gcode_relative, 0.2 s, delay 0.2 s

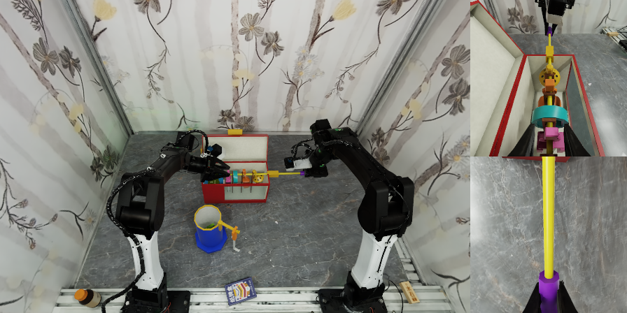R 413 -218 135, 15 13 -98, 99 2 16, 16. L 407 95 156, 2 -92 -39, -100 -2 -1, 31. Camera -123 75 891, 63 -2 -77, -1 -100 1

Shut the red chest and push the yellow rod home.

T1 G91 G1 X0.0 Y0.0 Z0.0 A0.0 B0.0 C0.0 S0.6
T2 G91 G1 X9.7 Y-3.2 Z34.9 A0.7 B1.2 C3.8 S32.7
